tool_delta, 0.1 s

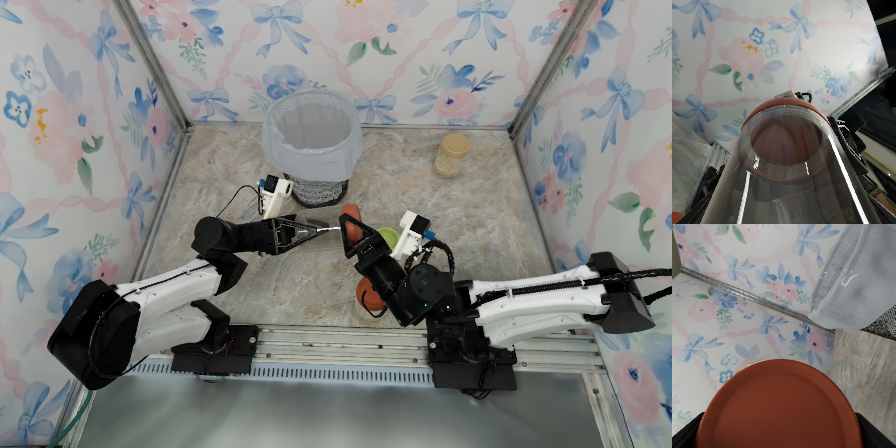R 26 557 330, -52 -6 85, 28 93 23, 86. L -42 574 337, 96 -27 -4, -24 -78 -57, 82. Camera 884, -1 85 52, 100 1 0

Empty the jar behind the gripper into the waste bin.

R501499498500502500459 L500500500500500531460
